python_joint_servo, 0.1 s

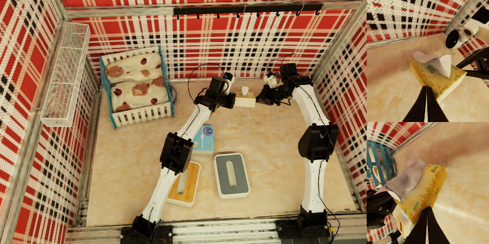R joints 2 138 134 -67 -33 16, 537 -197 130, 26 56 -79, -6 -81 -59, 0. L joints -30 148 136 -26 22 -14, 555 -92 127, 45 -70 -56, -58 -70 41, 0. Camera -144 172 1107, 51 -2 -86, -5 -100 0
right.servo_j([0.039, 2.407, 2.332, -1.163, -0.579, 0.272])
right.gripper.move(0.000)
left.servo_j([-0.526, 2.584, 2.382, -0.450, 0.376, -0.237])
left.gripper.move(0.000)

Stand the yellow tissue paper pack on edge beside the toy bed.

right.servo_j([0.043, 2.408, 2.334, -1.162, -0.584, 0.270])
left.servo_j([-0.529, 2.582, 2.380, -0.440, 0.381, -0.238])
